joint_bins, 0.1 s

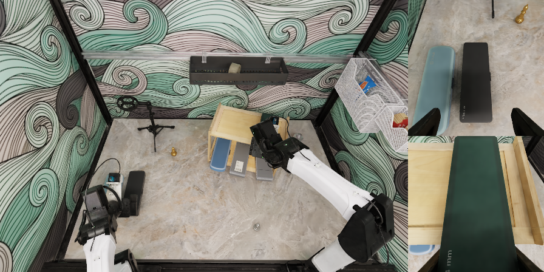R joints 30 92 82 -45 29 35, 393 -172 226, 67 -18 -72, -25 -97 1, 68. L joints 24 40 25 -31 17 16, 233 354 123, 72 1 -69, 1 -100 0, 85. Camera -121 67 899, 64 -1 -76, 0 -100 1

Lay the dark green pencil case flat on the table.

128 129 132 124 127 128 73 128 128 128 128 128 128 229
